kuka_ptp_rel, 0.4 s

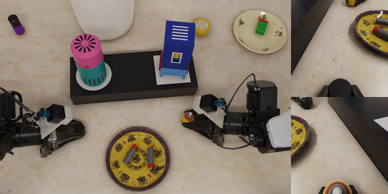R joints 7 111 25 35 -58 -46, 274 -127 16, 23 88 -41, 97 -26 0, 27. L joints -2 104 20 25 60 54, 245 151 18, 23 -87 -43, -97 -26 1, 25. Camera 3 -2 745, 41 -2 -91, -1 -100 2

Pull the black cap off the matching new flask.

R: PTP_REL {A1 -0.05, A2 -0.03, A3 0.02, A4 0.10, A5 -0.16, A6 -0.10}
R: GRIP(47.7)
L: GRIP(46.4)
